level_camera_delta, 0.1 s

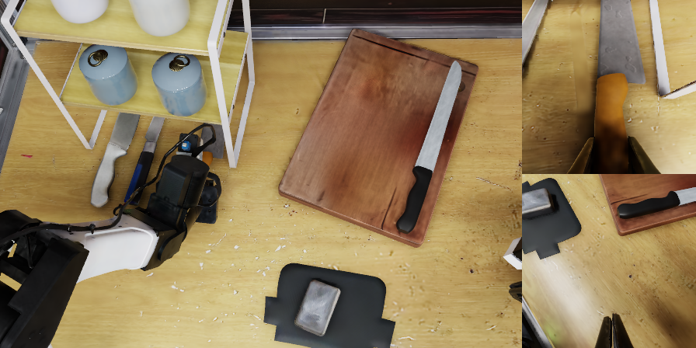R 331 728 172, -46 81 36, 63 2 77, 0. L -147 841 396, 9 71 70, 99 0 -13, 27. Camera 855, -3 90 44, 100 4 0

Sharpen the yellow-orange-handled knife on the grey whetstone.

R500500500500500500500 L485477475498507501473
